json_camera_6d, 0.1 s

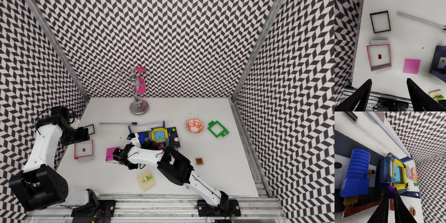R -99 188 889, 41 -32 85, 64 -56 -52, 11. L -456 149 803, -6 43 90, 96 -21 16, 72. Camera 880, -1 -63 -77
{"right": {"position": [-0.099, 0.188, 0.889], "rotation": [-0.646, -0.763, 0.028, 0.643, -0.563, -0.519], "gripper": 0.011}, "left": {"position": [-0.456, 0.149, 0.803], "rotation": [-0.260, -0.879, 0.399, 0.964, -0.212, 0.160], "gripper": 0.072}}

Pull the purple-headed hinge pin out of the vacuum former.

{"right": {"position": [-0.100, 0.199, 0.892], "rotation": [-0.660, -0.750, 0.051, 0.635, -0.592, -0.495], "gripper": 0.000}, "left": {"position": [-0.456, 0.149, 0.803], "rotation": [-0.259, -0.879, 0.399, 0.964, -0.212, 0.159], "gripper": 0.071}}
